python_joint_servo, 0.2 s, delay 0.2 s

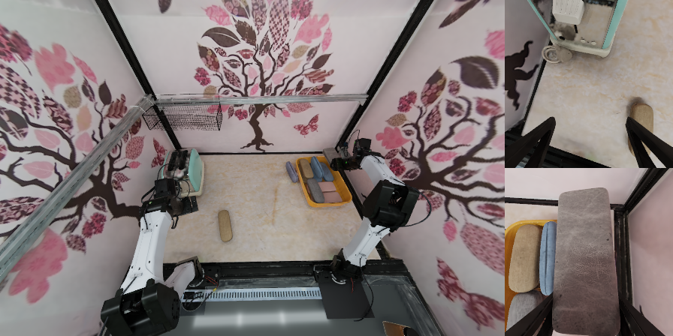R joints -19 115 99 -42 -10 -17, 491 -444 152, 55 -1 -83, 1 -100 2, 69. L joints 15 63 55 -56 -1 -2, 247 373 160, 41 13 -90, 30 -95 0, 94. Camera -57 60 801, 64 -1 -77, -2 -100 -1
right.servo_j([-0.325, 2.010, 1.733, -0.733, -0.166, -0.305])
right.gripper.move(0.069)
left.servo_j([0.270, 1.108, 0.956, -0.979, -0.010, -0.033])
left.gripper.move(0.094)

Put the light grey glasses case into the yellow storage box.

right.servo_j([-0.321, 2.006, 1.739, -0.734, -0.209, -0.310])
right.gripper.move(0.028)
